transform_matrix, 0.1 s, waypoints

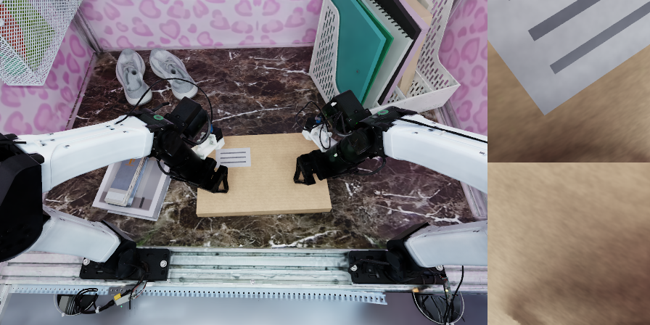R 201 -134 73, 7 37 -93, 37 -87 -33, 89. L 184 118 63, -4 -34 -94, -42 -85 33, 89. Camera -119 1 713, 49 5 -87, 2 -100 -4
right matrix: 0.928 0.367 0.066 0.201 0.318 -0.871 0.374 -0.134 0.195 -0.326 -0.925 0.073; gripper: 0.089
left matrix: 0.907 -0.420 -0.036 0.184 -0.406 -0.847 -0.343 0.118 0.114 0.326 -0.939 0.063; gripper: 0.089

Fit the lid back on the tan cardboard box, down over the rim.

right matrix: 0.932 0.358 0.048 0.198 0.316 -0.873 0.372 -0.141 0.175 -0.332 -0.927 0.073
left matrix: 0.894 -0.446 -0.039 0.189 -0.430 -0.831 -0.352 0.103 0.124 0.331 -0.935 0.066
